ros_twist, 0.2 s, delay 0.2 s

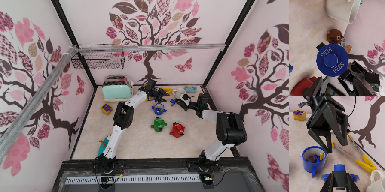R 414 -196 154, 56 79 -24, 82 -51 26, 22. L 453 -115 150, 2 -89 -46, 29 -43 85, 48. Camera -139 68 879, 65 0 -76, -2 -100 -1

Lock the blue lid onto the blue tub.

right_twist: {linear: {x: 0.002, y: 0.001, z: 0.000}, angular: {x: 0.01, y: 0.01, z: 0.01}}
right_gripper: {position: 0.000}
left_twist: {linear: {x: -0.002, y: -0.001, z: -0.004}, angular: {x: 0.00, y: 0.00, z: 0.00}}
left_gripper: {position: 0.048}
